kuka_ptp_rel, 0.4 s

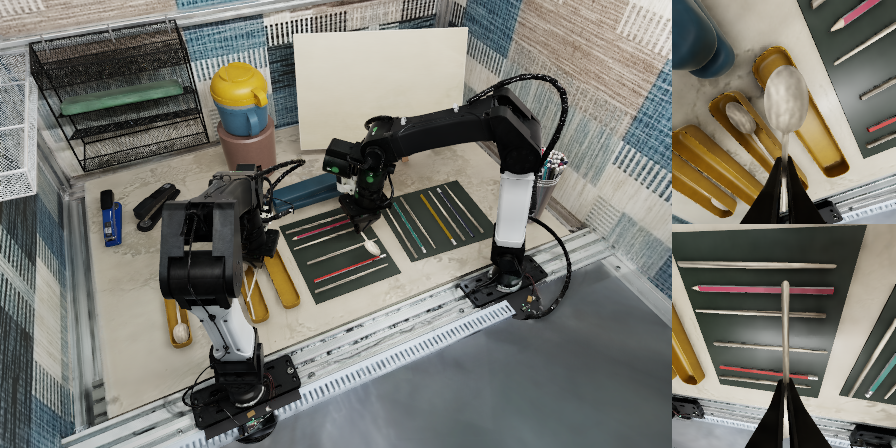R joints 49 100 74 -57 -2 46, 223 -46 77, 3 12 -99, 3 -99 -12, 5. L joints -24 84 55 -56 1 9, 233 196 62, 5 -5 -100, -55 -83 1, 5. Camera -382 294 851, 61 -28 -74, -42 -91 0

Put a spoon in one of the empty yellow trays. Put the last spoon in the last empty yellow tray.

R: PTP_REL {A1 4.32, A2 7.04, A3 9.03, A4 -0.85, A5 0.29, A6 4.28}
R: GRIP(0.0)
L: PTP_REL {A1 4.31, A2 -2.40, A3 -2.23, A4 0.31, A5 0.06, A6 -2.01}
L: GRIP(0.0)
